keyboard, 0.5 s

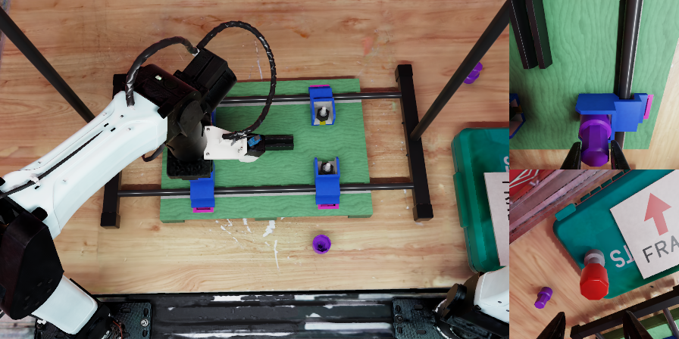R 448 672 310, 0 100 0, -50 0 -87, 49. L -119 747 264, 2 100 0, 2 0 -100, 21. Camera 846, -3 95 32, 100 3 0

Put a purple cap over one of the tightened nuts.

L> a1 f17 x11
